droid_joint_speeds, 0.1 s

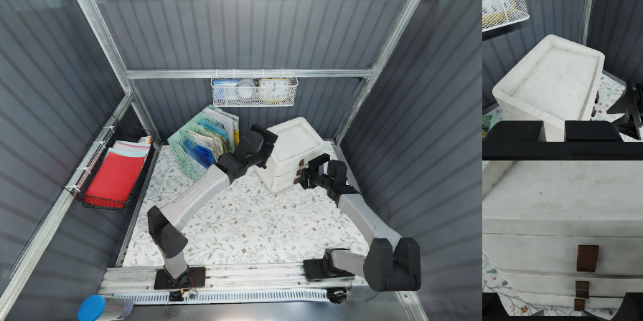R joints -2 71 44 -6 -26 -13, 351 -251 152, 77 41 -49, 45 -89 -4, 44. L joints -46 103 107 -29 -1 -1, 361 -71 312, 64 -64 -42, -71 -71 0, 0. Camera -107 54 899, 62 -3 -79, -6 -100 -1

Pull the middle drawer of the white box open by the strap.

[-0.03, -0.04, 0.01, -0.07, -0.03, -0.06, 0.41, 0.00, 0.00, 0.02, -0.01, 0.01, 0.00, 1.00]
